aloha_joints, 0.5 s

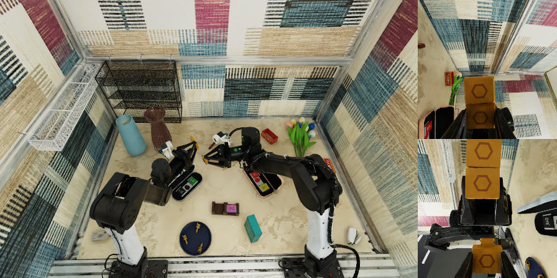R joints 28 117 71 32 -71 74, 355 58 183, -15 99 -8, 4 -7 -100, 31. L joints -18 103 33 75 20 -93, 414 113 186, 79 -61 8, -4 8 100, 31. Camera -108 54 875, 63 0 -77, -1 -100 -1
[-0.306, 1.790, 0.580, 1.314, 0.354, -1.630, 0.34, 0.483, 2.045, 1.247, 0.559, -1.236, 1.290, 0.33]

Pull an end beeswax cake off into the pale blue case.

[-0.165, 1.670, 0.436, 1.331, 0.329, -1.622, 0.00, 0.571, 1.969, 1.223, 0.224, -0.915, 0.970, 0.00]
